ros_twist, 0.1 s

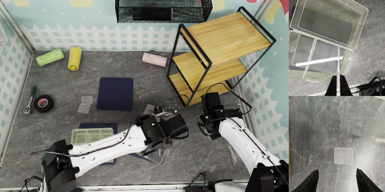R 270 -340 78, 22 -35 -91, -93 -37 -8, 63. L 197 -98 123, 20 -19 -96, -8 -98 18, 6. Camera -5 -3 863, 47 -5 -88, -2 -100 4

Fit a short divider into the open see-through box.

right_twist: {linear: {x: -0.003, y: -0.011, z: -0.032}, angular: {x: -0.03, y: 0.06, z: -0.02}}
right_gripper: {position: 0.064}
left_twist: {linear: {x: -0.015, y: -0.003, z: -0.018}, angular: {x: 0.05, y: 0.00, z: 0.01}}
left_gripper: {position: 0.000}
